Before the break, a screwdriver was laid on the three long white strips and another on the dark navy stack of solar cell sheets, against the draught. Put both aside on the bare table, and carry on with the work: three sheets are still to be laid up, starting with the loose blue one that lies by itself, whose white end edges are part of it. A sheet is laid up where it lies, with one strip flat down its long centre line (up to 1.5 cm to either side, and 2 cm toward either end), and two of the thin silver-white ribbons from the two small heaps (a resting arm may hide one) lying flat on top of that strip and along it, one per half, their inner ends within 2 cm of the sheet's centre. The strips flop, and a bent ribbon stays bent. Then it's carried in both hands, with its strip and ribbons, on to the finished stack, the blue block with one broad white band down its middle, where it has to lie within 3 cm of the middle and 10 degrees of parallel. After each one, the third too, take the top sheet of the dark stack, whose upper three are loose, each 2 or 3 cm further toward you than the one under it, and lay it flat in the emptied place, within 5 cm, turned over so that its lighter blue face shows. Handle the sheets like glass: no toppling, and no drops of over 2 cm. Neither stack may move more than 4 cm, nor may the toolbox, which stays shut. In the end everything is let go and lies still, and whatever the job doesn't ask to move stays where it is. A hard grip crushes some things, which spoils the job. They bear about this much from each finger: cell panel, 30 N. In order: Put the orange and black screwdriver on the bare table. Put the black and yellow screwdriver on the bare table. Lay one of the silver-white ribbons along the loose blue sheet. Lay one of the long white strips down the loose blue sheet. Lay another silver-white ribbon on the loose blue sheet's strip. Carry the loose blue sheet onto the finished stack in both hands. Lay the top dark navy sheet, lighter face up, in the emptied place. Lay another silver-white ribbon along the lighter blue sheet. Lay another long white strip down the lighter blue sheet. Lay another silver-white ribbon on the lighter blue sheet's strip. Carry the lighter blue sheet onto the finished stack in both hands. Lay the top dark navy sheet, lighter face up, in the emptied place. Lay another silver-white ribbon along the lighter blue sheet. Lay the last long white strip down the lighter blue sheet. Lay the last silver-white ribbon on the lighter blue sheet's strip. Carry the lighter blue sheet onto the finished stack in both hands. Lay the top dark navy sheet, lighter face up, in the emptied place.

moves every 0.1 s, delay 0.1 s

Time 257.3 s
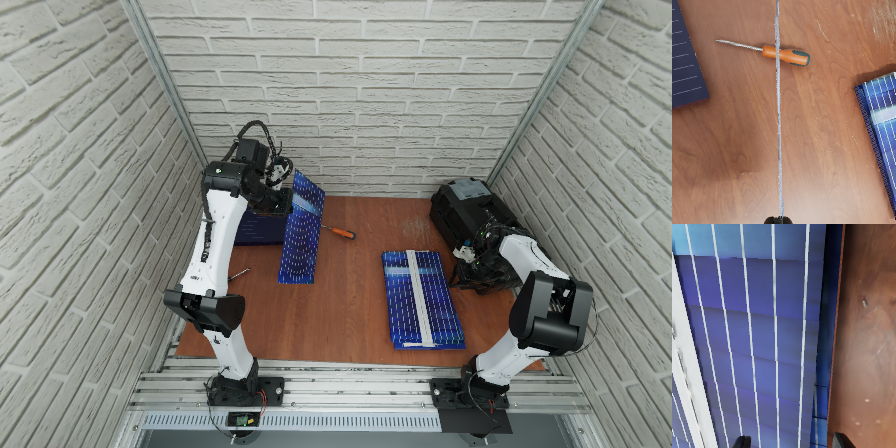C550 R602697348467594495594533500040 L476642375545583534589461477002

L526525483482506464500
L526531485485506463500
L525536487486506463500
L523543490488506465500
L521545493490505466500
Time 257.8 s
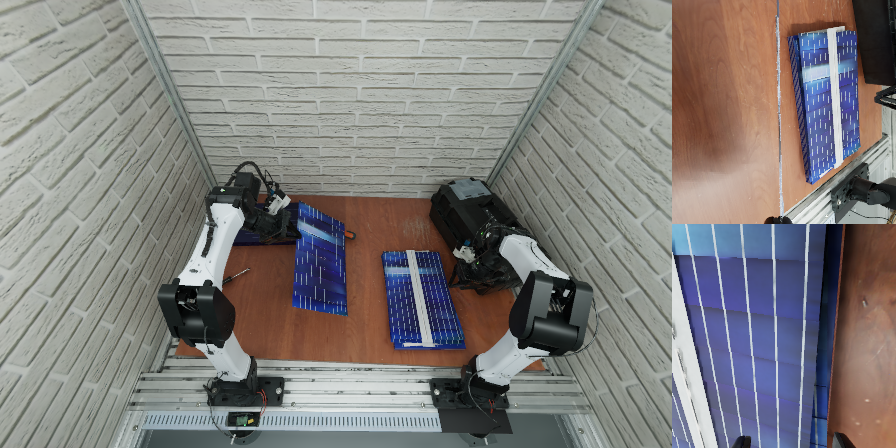C550 R602697348467594495594533500040 L482660366575565511566425493002

L519548494492504468500
L517551495493504470500
L515551498495504473500
L513554501496504477500
L510550502499503482500
